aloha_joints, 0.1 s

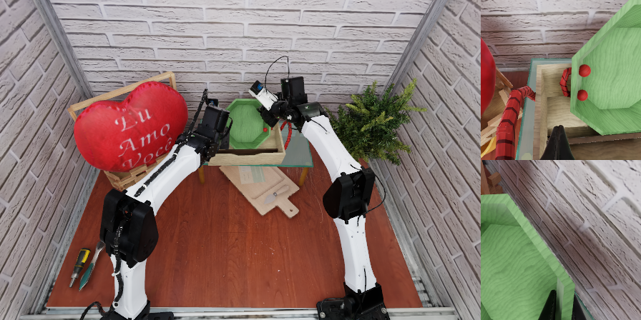R joints 16 135 142 -40 -13 -35, 610 -87 263, 72 44 -53, 67 -64 38, 12. L joints -30 112 105 -30 -20 -15, 511 77 241, 80 -7 -59, -8 -100 1, 0. Camera -129 61 883, 63 -7 -77, -7 -100 4
[-0.521, 1.963, 1.829, -0.526, -0.346, -0.266, 0.00, 0.287, 2.347, 2.482, -0.692, -0.226, -0.614, 0.13]

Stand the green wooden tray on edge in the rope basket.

[-0.521, 1.963, 1.829, -0.526, -0.346, -0.266, 0.00, 0.305, 2.325, 2.491, -0.680, -0.244, -0.599, 0.22]
